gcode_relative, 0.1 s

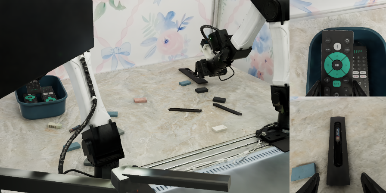R 457 -316 44, 78 -9 -61, -11 -99 0, 64. L 554 340 108, 55 -6 -83, -15 -99 -2, 44. Camera -829 658 639, 80 -44 -40, -48 -88 1

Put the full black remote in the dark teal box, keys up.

T1 G91 G1 X0.0 Y0.0 Z0.0 A0.0 B0.0 C0.0 S64.8
T2 G91 G1 X0.0 Y0.2 Z0.4 A0.0 B0.0 C0.0 S29.1
